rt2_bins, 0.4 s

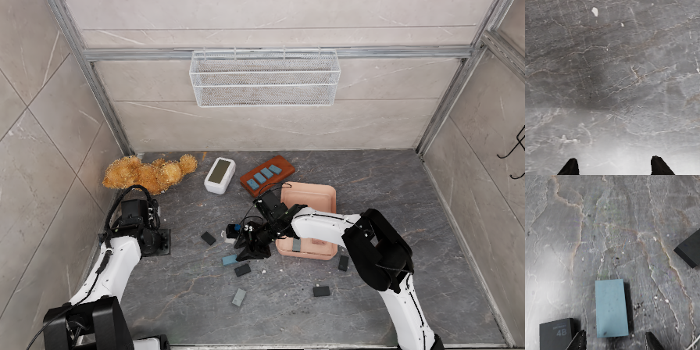R 299 126 38, -16 73 -67, 98 19 -2, 37. L 300 354 88, 42 3 -91, 9 -100 1, 44. Camera -122 55 885, 65 0 -76, -1 -100 -1

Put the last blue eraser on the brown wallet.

0 128 128 128 127 127 128 152 128 128 128 128 128 128 133
